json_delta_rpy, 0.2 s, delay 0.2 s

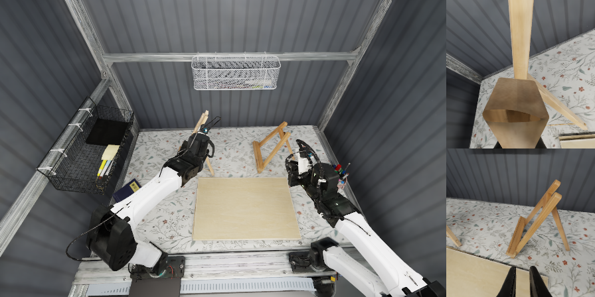R 303 -221 242, 91 23 -35, 23 -97 -4, 13. L 403 168 261, 88 14 -45, -10 -88 -47, 11. Camera -130 55 876, 64 -1 -77, -3 -100 -1

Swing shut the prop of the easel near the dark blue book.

{"right": {"position": {"x": 4.4, "y": 17.6, "z": -2.7}, "rotation": {"roll": 0.3, "pitch": -1.3, "yaw": 2.3}, "grip": 0.00}, "left": {"position": {"x": 0.9, "y": -4.8, "z": 6.1}, "rotation": {"roll": -1.0, "pitch": -0.8, "yaw": -3.6}, "grip": 0.01}}
